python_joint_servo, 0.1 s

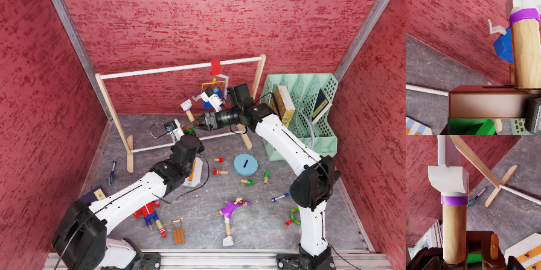R joints 31 120 122 -40 -47 15, 407 81 310, 9 90 -43, 68 -37 -63, 58. L joints -39 79 56 4 -32 -47, 385 106 271, 95 -10 -29, 8 -82 56, 24. Camera -119 73 890, 63 -1 -77, 0 -100 2
right.servo_j([0.536, 2.096, 2.135, -0.699, -0.825, 0.256])
right.gripper.move(0.058)
left.servo_j([-0.674, 1.384, 0.971, 0.062, -0.560, -0.821])
left.gripper.move(0.024)

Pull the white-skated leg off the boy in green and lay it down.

right.servo_j([0.488, 2.021, 2.135, -0.806, -0.859, 0.265])
right.gripper.move(0.041)
left.servo_j([-0.668, 1.378, 0.960, 0.069, -0.557, -0.824])
left.gripper.move(0.000)
